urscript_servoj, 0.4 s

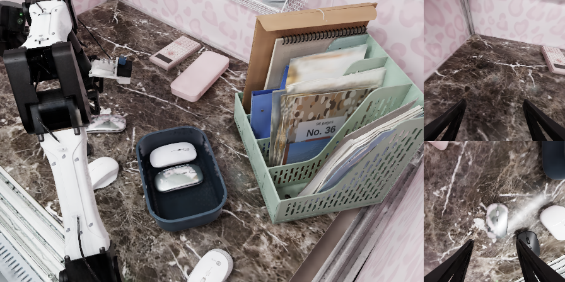R joints 56 136 131 -84 11 102, 287 58 96, 16 -11 -98, -72 -69 -4, 67. L joints 5 89 26 34 -6 -8, 389 354 76, 86 17 -48, 23 -97 7, 89. Camera -39 -567 691, 51 41 -75, 64 -77 1
servoj([0.9745, 2.3815, 2.2810, -1.4654, 0.1993, 1.7787]) # right
rq_move(65) # right
servoj([0.0802, 1.5592, 0.4540, 0.6008, -0.1000, -0.1350]) # left
rq_move(0) # left

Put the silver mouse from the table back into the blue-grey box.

servoj([0.9888, 2.4806, 2.4415, -1.5513, 0.1953, 1.8207]) # right
rq_move(68) # right
